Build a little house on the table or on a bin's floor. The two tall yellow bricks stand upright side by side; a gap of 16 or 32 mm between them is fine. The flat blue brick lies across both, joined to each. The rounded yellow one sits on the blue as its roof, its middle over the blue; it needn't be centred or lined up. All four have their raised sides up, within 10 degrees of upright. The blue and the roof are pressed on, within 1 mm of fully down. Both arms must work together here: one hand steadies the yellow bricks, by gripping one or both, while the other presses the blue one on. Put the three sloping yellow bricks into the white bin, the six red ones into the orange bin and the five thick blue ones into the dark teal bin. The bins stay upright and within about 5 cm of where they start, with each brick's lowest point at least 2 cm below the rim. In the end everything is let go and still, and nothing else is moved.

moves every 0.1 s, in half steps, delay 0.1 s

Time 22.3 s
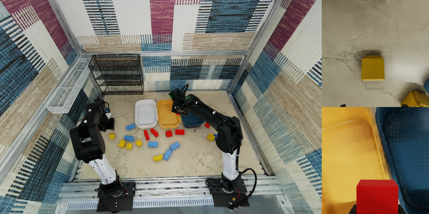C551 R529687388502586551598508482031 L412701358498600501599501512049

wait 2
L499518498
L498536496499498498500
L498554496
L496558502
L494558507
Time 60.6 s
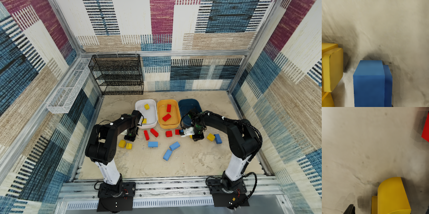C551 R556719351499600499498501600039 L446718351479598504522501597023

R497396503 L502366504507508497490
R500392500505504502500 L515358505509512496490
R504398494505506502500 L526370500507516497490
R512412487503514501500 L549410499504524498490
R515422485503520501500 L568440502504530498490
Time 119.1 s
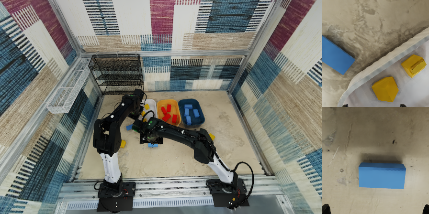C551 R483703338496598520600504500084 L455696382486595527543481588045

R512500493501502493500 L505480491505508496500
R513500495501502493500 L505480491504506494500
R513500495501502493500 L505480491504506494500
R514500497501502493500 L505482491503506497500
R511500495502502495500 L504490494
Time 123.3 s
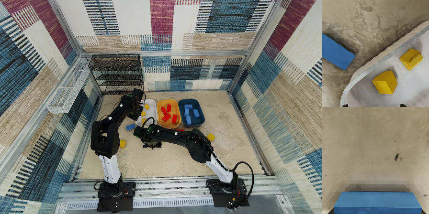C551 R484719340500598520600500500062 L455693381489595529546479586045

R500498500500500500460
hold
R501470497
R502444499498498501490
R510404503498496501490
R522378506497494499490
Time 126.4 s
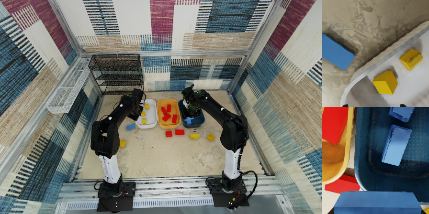C551 R545693376498599516597499523063 L455693381489595529546479586045

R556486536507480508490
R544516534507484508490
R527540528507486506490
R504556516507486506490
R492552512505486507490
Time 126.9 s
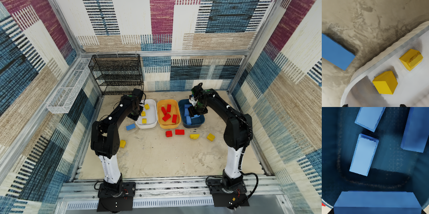C551 R557697382497598517596498529063 L455693381489595529546479586045

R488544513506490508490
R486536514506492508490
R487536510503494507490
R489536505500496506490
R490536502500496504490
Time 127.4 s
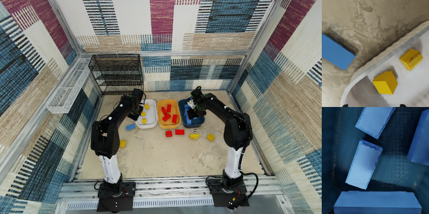C551 R556703383495598520594498534063 L455693381489595529546479586045

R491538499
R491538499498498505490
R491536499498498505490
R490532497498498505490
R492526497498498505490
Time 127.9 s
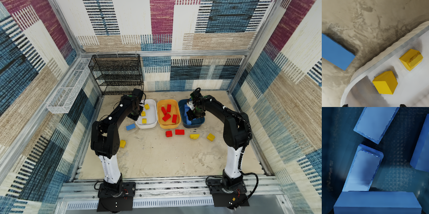C551 R556707384494598521594498534063 L455693381489595529546479586045

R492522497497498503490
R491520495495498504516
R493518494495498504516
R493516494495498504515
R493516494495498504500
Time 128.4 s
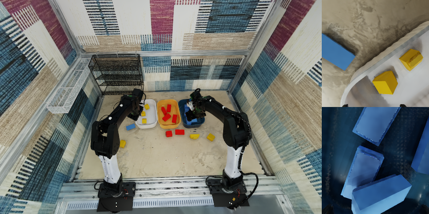C551 R555708384494597521594498534077 L455693381489595529546479586045

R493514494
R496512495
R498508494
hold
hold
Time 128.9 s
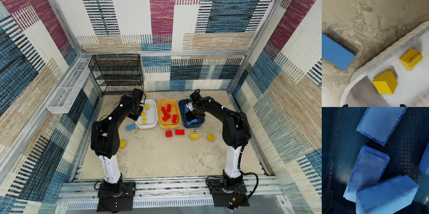C551 R555710383492598519594500535077 L455693381489595529546479586045

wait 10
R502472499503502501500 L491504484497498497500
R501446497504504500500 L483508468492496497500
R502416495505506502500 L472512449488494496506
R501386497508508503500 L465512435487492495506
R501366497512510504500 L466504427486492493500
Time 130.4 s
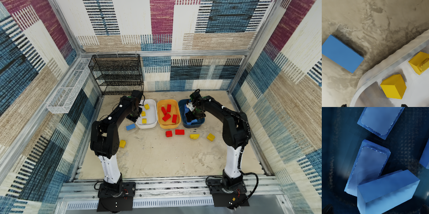C551 R555707382493598518594501535077 L453696378488596525545483588049

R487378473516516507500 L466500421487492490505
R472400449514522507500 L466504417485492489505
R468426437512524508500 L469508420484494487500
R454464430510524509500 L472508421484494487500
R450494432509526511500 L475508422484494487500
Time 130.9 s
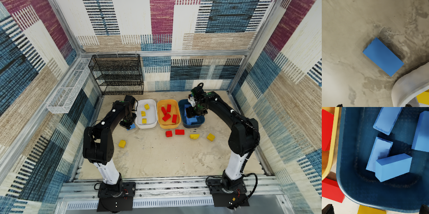C551 R551690377490596527596503527077 L444698366489598517538489592055

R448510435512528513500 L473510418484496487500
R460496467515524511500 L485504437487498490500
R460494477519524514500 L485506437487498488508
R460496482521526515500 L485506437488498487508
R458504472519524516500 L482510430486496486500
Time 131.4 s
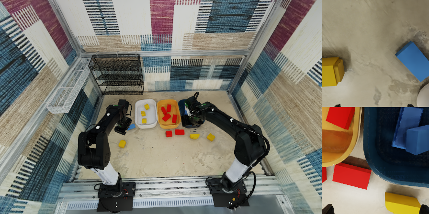C551 R543695364489595528598506516077 L439700356492599509533494594061

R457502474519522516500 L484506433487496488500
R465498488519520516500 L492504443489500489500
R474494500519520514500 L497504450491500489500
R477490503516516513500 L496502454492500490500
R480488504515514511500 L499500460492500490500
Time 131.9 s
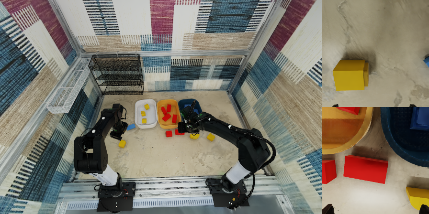C551 R537701357488594532599510509077 L434702349495600504530498595063

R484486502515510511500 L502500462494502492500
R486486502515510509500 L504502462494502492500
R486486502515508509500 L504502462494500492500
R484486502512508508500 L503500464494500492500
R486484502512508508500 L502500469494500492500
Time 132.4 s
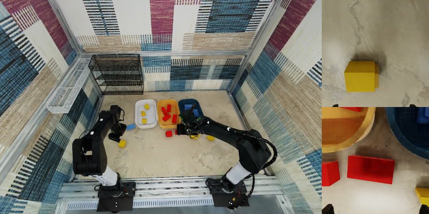C551 R535704356486592536599514504077 L432703346497600502529499596063

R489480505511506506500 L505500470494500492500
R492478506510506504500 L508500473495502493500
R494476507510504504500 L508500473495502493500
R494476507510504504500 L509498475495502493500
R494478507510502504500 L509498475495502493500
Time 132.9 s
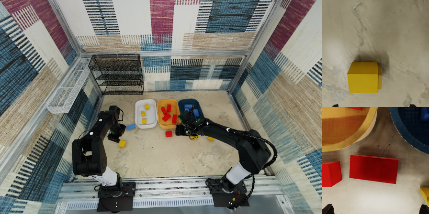C551 R534705355485592537599515503077 L432703345498600502529499596063

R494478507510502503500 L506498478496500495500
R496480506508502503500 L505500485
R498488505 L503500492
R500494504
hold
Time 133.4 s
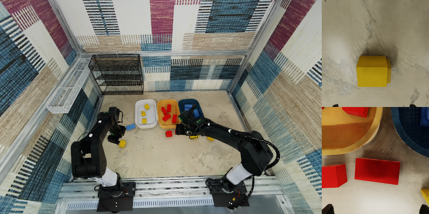C551 R533702356484590540599516502077 L433702342500600500529500596063

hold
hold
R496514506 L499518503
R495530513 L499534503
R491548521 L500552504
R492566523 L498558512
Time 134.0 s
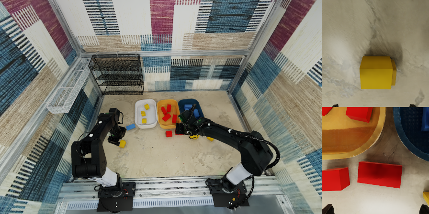C551 R532702357483589542598518502077 L433705340500600498529502596063

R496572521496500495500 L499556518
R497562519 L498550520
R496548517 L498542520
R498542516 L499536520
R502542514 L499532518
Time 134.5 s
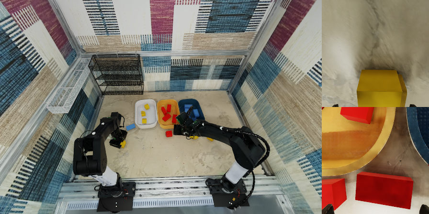C551 R530710360483589542598518502077 L433713340500600498529502596063

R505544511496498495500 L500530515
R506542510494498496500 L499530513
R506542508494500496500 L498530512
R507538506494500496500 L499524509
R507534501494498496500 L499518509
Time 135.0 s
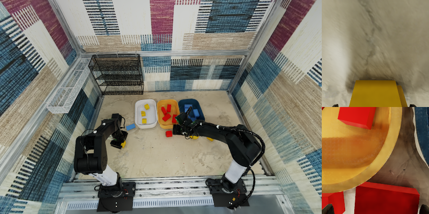C551 R529713362483589543598518502077 L433717341500600499529501596063

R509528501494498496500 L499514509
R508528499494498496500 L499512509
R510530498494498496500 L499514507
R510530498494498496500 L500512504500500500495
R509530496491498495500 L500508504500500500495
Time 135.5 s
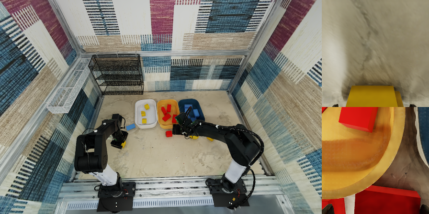C551 R529714363482588544598518503078 L433719341500600500529500596062

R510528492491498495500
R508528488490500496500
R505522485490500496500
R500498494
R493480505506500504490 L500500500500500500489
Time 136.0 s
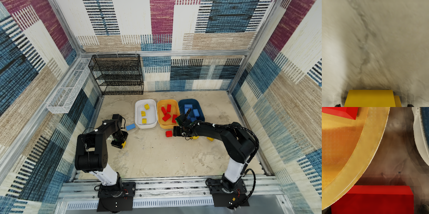C551 R531720362485591539599515502077 L433720342500600500529500596058

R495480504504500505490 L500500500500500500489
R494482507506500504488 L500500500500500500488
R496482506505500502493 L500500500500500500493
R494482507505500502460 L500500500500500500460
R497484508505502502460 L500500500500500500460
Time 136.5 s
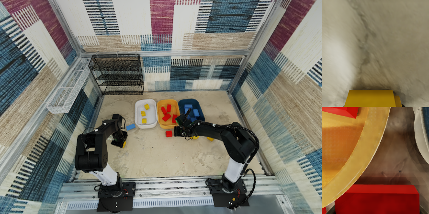C551 R531720362485591538599515503065 L433720342500600500529500596043

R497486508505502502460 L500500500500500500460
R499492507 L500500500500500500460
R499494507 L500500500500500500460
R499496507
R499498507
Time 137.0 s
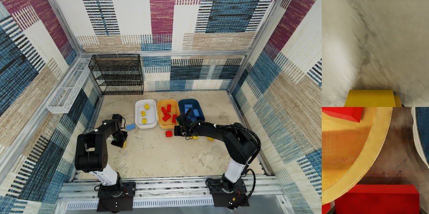C551 R531718362484590540599516503065 L433720342500600500529500596043

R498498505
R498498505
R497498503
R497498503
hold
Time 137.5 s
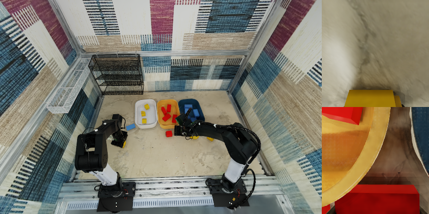C551 R531718362485590541599516502065 L433720342500600500529500596043

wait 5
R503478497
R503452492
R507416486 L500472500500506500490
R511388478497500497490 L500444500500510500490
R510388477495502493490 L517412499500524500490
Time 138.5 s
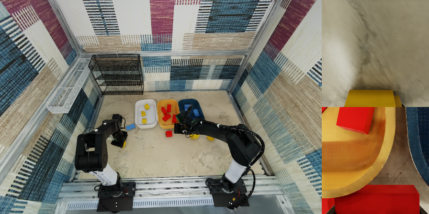C551 R530709364483589543598518502065 L433719342500600499530501595043

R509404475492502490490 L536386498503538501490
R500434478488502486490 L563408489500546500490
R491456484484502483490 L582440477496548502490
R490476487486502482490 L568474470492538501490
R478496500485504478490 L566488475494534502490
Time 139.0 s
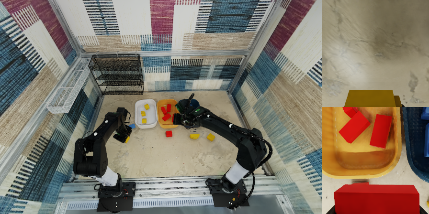C551 R527685366483587547598519501065 L443705343501600501551499586043

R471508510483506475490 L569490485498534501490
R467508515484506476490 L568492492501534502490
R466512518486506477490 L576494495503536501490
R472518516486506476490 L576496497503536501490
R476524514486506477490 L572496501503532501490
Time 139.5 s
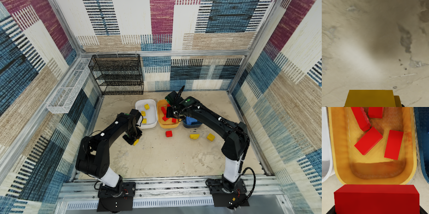C551 R518679373490588546599513497065 L458706339500600498569501572043

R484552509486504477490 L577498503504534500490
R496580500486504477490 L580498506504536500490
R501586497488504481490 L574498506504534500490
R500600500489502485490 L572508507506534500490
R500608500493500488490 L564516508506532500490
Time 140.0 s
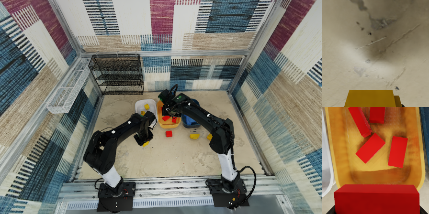C551 R514683377497590544600506494065 L473707338500600497584502554043

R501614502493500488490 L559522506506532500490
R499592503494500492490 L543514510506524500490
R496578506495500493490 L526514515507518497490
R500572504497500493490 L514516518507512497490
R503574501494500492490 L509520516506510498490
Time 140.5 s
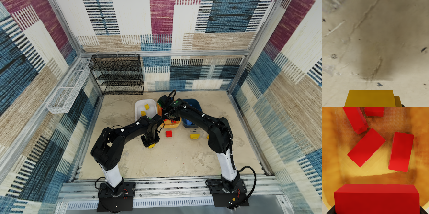C551 R513694378499590543600505493065 L482712337500600497591501541043

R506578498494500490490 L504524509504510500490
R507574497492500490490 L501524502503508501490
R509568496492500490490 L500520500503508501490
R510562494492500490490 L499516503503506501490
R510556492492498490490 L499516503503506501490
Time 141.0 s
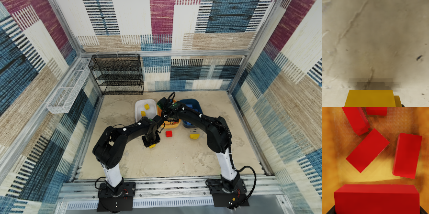C551 R512700380498590544600505493065 L483716338501600499593500537043

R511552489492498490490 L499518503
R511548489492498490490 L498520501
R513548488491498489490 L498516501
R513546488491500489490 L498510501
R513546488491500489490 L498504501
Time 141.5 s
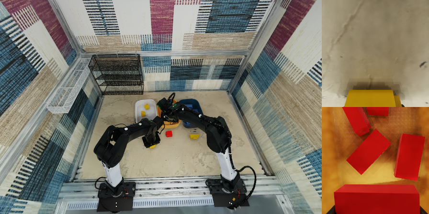C551 R512701380498590544600505493065 L483719338501600499593500536043

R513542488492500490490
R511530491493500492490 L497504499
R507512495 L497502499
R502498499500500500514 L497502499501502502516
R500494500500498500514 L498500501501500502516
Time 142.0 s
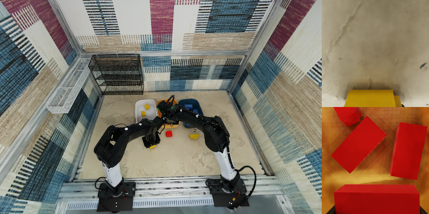C551 R513707378502591540600501493065 L483719338501600499593500536043

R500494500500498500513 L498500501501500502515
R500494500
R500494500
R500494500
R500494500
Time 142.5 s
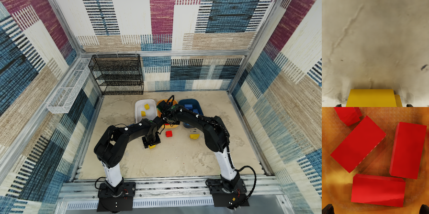C551 R513707378502591540600500494078 L482719339500600500593500535057

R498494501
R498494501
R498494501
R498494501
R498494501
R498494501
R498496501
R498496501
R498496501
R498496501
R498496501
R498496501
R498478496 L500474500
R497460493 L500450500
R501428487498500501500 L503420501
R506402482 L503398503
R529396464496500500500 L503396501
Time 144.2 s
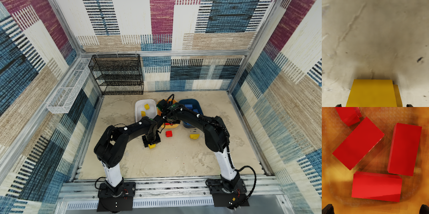C551 R514703378503592540600500494078 L483714339499600498594502535057

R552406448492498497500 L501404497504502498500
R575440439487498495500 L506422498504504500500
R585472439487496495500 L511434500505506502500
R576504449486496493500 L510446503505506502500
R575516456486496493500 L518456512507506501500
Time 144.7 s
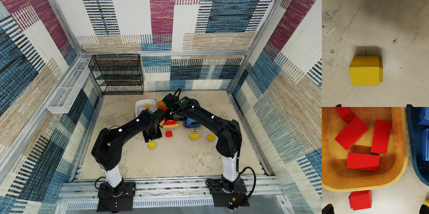C551 R523686370501592538600500495078 L485700340499600501594500533057

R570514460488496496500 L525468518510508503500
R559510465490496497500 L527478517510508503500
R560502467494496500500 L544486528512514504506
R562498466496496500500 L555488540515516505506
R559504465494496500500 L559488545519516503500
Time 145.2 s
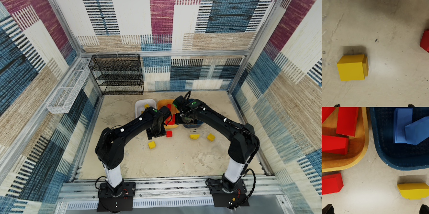C551 R535687364504594533600497496078 L490696342498600505596500528060

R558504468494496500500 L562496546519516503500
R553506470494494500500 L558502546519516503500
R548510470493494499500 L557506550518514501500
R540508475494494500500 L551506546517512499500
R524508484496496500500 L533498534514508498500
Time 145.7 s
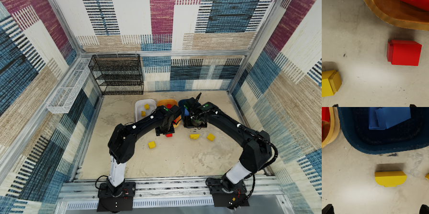C551 R549686357504595530600497497078 L503698350496599514599502517063

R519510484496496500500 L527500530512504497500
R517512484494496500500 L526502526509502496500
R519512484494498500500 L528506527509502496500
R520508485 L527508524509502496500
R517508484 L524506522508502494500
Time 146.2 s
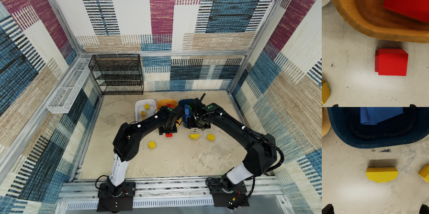C551 R553686355503596529600497498078 L507700352495598517599503515063

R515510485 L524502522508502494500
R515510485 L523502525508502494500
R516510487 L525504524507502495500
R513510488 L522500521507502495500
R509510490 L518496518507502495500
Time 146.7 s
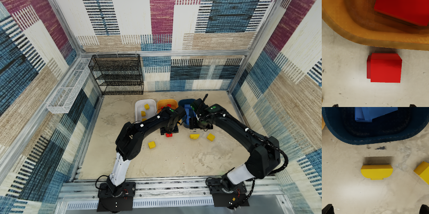C551 R555686354503596529600497499078 L509703354495598517599502514063

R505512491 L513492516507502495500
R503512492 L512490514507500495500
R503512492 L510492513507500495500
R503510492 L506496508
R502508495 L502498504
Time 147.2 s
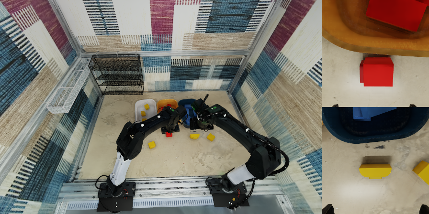C551 R556686353503596529600497499078 L511702356497598520599500514063

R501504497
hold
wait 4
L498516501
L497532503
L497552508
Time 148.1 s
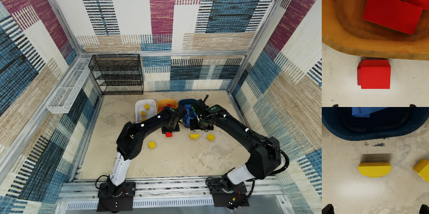C551 R556687353503596528600497499078 L512703356498598521599499514063

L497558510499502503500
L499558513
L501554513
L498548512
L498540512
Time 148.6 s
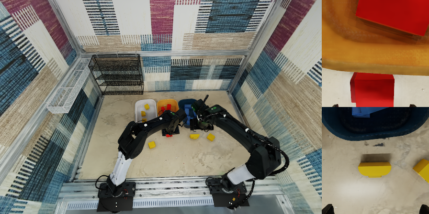C551 R556687353503596528600497499078 L512711357497598521599500512063

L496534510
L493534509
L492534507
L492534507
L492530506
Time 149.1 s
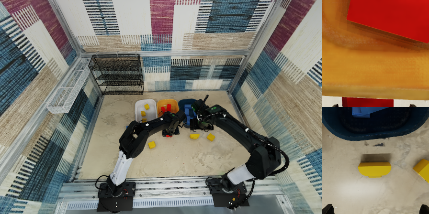C551 R556687353503596528600497499078 L513715358498598522599499512063

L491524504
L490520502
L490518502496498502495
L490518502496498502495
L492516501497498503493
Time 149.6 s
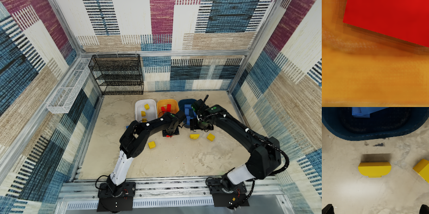C551 R556687353503596528600497499078 L512717359498598522599499512060

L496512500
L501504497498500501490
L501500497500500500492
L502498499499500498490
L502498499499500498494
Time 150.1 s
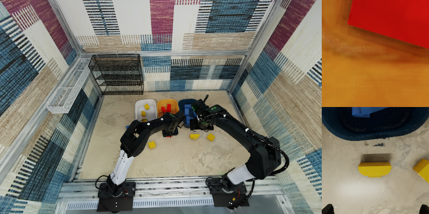C551 R556687353503596528600497499078 L511719359497598520599501512046

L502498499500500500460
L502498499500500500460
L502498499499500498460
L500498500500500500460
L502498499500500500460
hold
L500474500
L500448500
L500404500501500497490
